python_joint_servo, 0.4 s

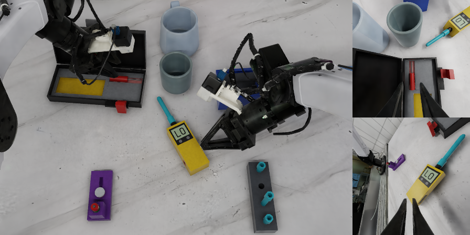R joints 18 114 71 -44 -57 -36, 296 -59 70, -24 81 -54, 73 -22 -65, 10. L joints -8 142 126 -68 34 87, 486 146 62, 1 -57 -82, -99 9 -7, 32. Camera 10 -4 703, 47 1 -88, 0 -100 -1
right.servo_j([0.319, 1.994, 1.244, -0.765, -0.999, -0.629])
right.gripper.move(0.010)
left.servo_j([-0.137, 2.472, 2.207, -1.195, 0.589, 1.523])
left.gripper.move(0.032)

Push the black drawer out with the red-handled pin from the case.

right.servo_j([0.319, 1.997, 1.253, -0.767, -1.008, -0.632])
right.gripper.move(0.009)
left.servo_j([-0.135, 2.479, 2.216, -1.194, 0.596, 1.512])
left.gripper.move(0.031)
